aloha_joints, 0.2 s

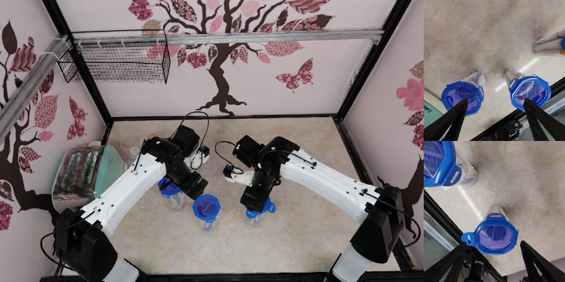R joints 45 97 90 -78 -1 -17, 229 -73 175, 5 7 -100, 88 -47 1, 86. L joints -30 88 82 -70 3 9, 270 135 189, 19 -17 -97, -65 -76 1, 91. Camera -125 51 882, 64 1 -77, -1 -100 -2
[-0.528, 1.538, 1.426, -1.216, 0.055, 0.163, 0.99, 0.786, 1.694, 1.573, -1.356, -0.013, -0.298, 0.94]

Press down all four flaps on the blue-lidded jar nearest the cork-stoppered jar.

[-0.528, 1.538, 1.426, -1.216, 0.055, 0.163, 1.00, 0.789, 1.703, 1.579, -1.363, -0.024, -0.297, 0.93]
